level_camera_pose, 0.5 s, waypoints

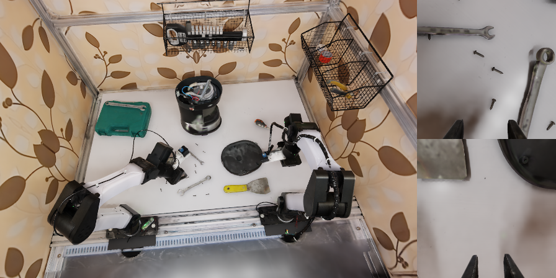R 294 867 407, 0 100 1, -14 -1 99, 24. L -135 903 377, 46 85 25, 68 -16 -71, 40. Camera 956, -2 86 52, 100 2 0
R574717352500600501486499599024 L466726344546585525568484429040

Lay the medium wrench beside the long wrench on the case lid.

L478728335560577523546491412040
